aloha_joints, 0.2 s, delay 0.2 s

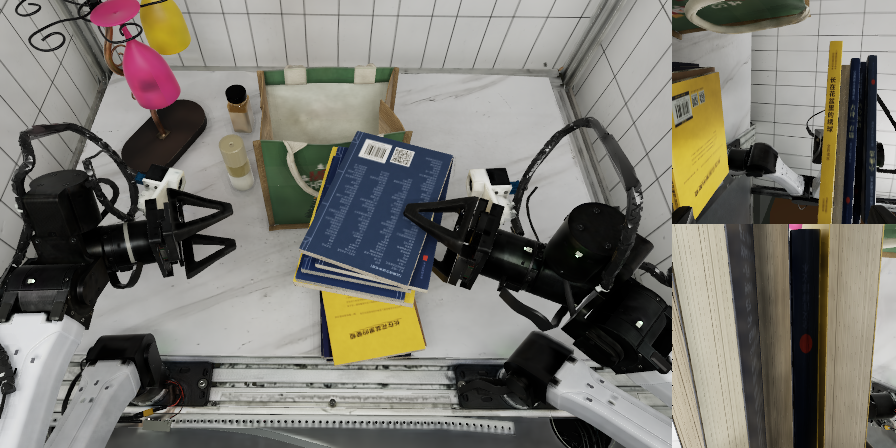R joints 43 25 34 -13 -23 88, 136 -93 302, 41 91 -7, -3 -6 -100, 54. L joints 3 33 31 -28 73 -61, 160 150 243, 30 -94 -16, 4 -16 99, 84. Camera -118 0 752, 49 0 -87, 1 -100 0
[0.051, 0.577, 0.543, -0.488, 1.270, -1.064, 0.91, 0.746, 0.444, 0.589, -0.220, -0.398, 1.544, 0.58]

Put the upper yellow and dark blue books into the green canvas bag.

[0.067, 0.597, 0.577, -0.527, 1.315, -1.030, 0.91, 0.760, 0.436, 0.610, -0.114, -0.304, 1.552, 0.34]
